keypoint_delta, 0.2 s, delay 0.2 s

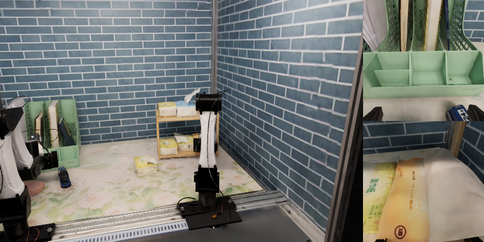R 107 518 1260, -5 33 94, 100 0 5, 69. L -604 475 1021, -29 22 93, 95 -1 30, 93. Camera 581, 0 30 96, 100 1 0

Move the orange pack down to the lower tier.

R500509498521510496478511494 L500500500
